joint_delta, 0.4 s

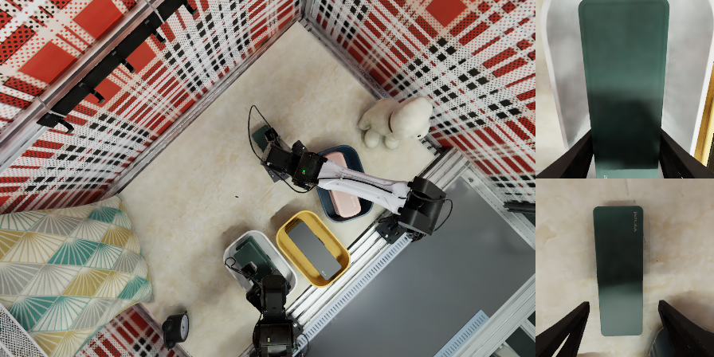R joints 25 120 90 -44 11 31, 434 -141 58, 32 -6 -94, -15 -99 2, 86. L joints -41 72 41 -47 -8 -35, 191 169 73, 24 -2 -97, -10 -100 0, 68. Camera 400 -42 882, 2 -2 -100, -69 -72 0

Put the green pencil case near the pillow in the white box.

R500536470572502503501 L502525466572501502484
